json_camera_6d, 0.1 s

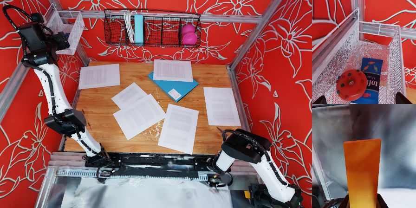R 457 440 746, 2 44 90, -9 90 -43, 29. L -475 -313 725, -26 -64 72, 96 -24 13, 82. Camera 939, 2 -47 -88
{"right": {"position": [0.457, 0.440, 0.746], "rotation": [0.996, 0.077, -0.054, -0.093, 0.897, -0.432], "gripper": 0.029}, "left": {"position": [-0.475, -0.313, 0.725], "rotation": [-0.090, -0.731, -0.677, 0.962, -0.239, 0.130], "gripper": 0.082}}

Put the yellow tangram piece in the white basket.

{"right": {"position": [0.457, 0.402, 0.752], "rotation": [1.000, -0.004, 0.002, 0.004, 0.932, -0.363], "gripper": 0.015}, "left": {"position": [-0.457, -0.304, 0.671], "rotation": [-0.047, -0.659, -0.750, 0.964, -0.226, 0.138], "gripper": 0.082}}
